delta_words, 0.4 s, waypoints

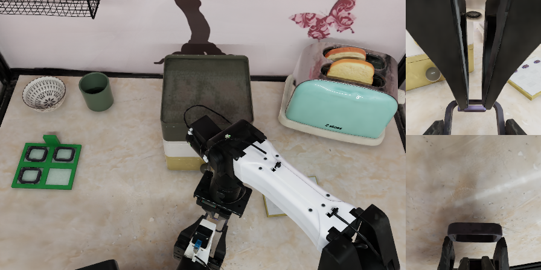R 42 753 281, -11 98 -14, 91 4 -41, 13. L 34 786 265, 41 14 90, 91 2 -42, 49. Camera 867, 1 84 54, 100 -2 0

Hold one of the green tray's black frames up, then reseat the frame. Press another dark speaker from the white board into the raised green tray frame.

R left 1 down 3 near 1 tipnear 1 close 13 L close 15
